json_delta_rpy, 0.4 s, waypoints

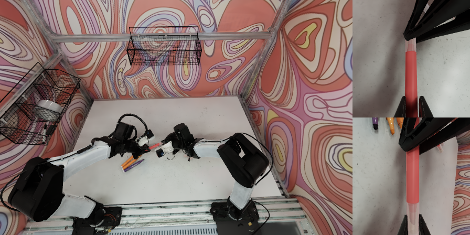R 327 16 68, 40 71 -58, 59 28 75, 14. L 289 100 74, 28 -55 -79, -88 -48 2, 14. Camera -86 -45 792, 63 -2 -78, -4 -100 -1

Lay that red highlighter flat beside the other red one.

{"right": {"position": {"x": 3.1, "y": -9.7, "z": 11.3}, "rotation": {"roll": 1.8, "pitch": -1.3, "yaw": 3.3}, "grip": 0.33}, "left": {"position": {"x": 5.7, "y": -10.8, "z": 8.9}, "rotation": {"roll": -2.3, "pitch": -1.4, "yaw": -0.7}, "grip": 0.00}}
